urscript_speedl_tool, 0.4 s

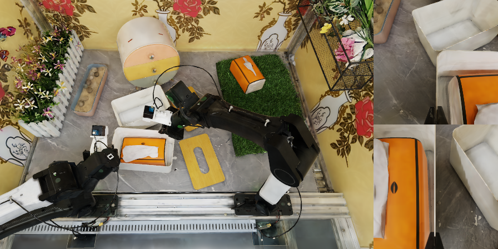R -75 709 339, -62 79 1, 6 4 100, 2. L -243 705 273, 5 64 77, 100 -1 -6, 2. Camera 846, 2 89 46, 100 -2 0

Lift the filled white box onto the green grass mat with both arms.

speedl(in_tool([-0.001, -0.001, 0.003, 0.00, -0.01, 0.01]), a=5) # right
rq_move(255) # right
speedl(in_tool([0.001, 0.002, 0.000, 0.00, 0.00, 0.00]), a=5) # left
rq_move(255) # left
